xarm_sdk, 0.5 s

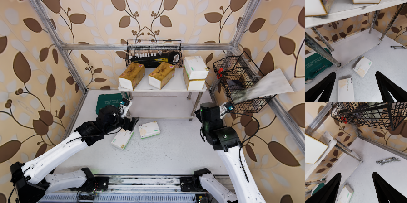R 255 -326 324, 79 -32 -52, -59 -64 -50, 72. L 282 69 276, 72 -48 -51, -56 -83 -1, 92. Camera -140 -59 887, 65 1 -76, 0 -100 -1
right.set_servo_cartesian([255.5, -326.5, 323.5, -136.3, -44.1, -76.2])
right.set_gripper_position(655)
left.set_servo_cartesian([282.2, 68.6, 276.4, -179.3, -59.5, -34.6])
left.set_gripper_position(842)

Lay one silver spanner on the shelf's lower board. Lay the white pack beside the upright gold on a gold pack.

right.set_servo_cartesian([240.9, -390.6, 206.3, -142.1, -29.2, -110.4])
right.set_gripper_position(474)
left.set_servo_cartesian([235.5, 153.0, 148.3, -192.7, -49.4, -18.5])
left.set_gripper_position(850)
